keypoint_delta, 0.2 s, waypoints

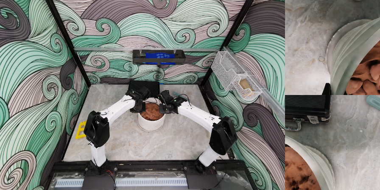R 169 732 483, 1 87 49, 100 -2 1, 10. L -23 732 472, 2 95 30, 100 -3 1, 9. Camera 885, 1 77 64, 100 -1 0

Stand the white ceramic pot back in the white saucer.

R499522506509502496488503496 L501519507484504492502502492
